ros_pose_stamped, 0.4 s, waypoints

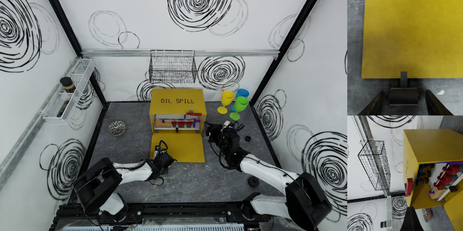R 372 -121 242, 92 36 -17, -16 -6 -98, 0. L 234 131 21, 50 -2 -87, -1 -100 1, 58. Camera -119 63 901, 64 -2 -77, -1 -100 1
right_pose: {position: {x: 0.3721, y: -0.1214, z: 0.2418}, orientation: {x: -0.632, y: 0.432, z: -0.359, w: 0.533}}
right_gripper: {position: 0.0000}
left_pose: {position: {x: 0.2340, y: 0.1314, z: 0.0205}, orientation: {x: 0.966, y: -0.003, z: 0.258, w: 0.007}}
left_gripper: {position: 0.0578}

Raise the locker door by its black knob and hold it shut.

right_pose: {position: {x: 0.3721, y: -0.1215, z: 0.2419}, orientation: {x: -0.633, y: 0.432, z: -0.359, w: 0.533}}
left_pose: {position: {x: 0.2378, y: 0.1314, z: 0.0173}, orientation: {x: 0.966, y: -0.005, z: 0.258, w: 0.004}}
left_gripper: {position: 0.0576}
